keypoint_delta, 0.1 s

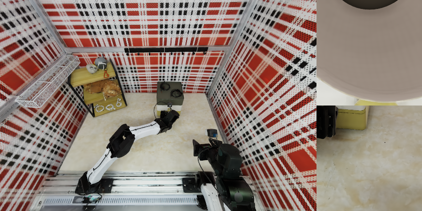R 222 553 219, -8 51 86, 100 -1 9, 78. L 76 705 513, 12 45 89, 99 3 -15, 63. Camera 794, -1 77 64, 100 1 0

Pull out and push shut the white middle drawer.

R500500500500500500500500500 L497488473507498498498498502
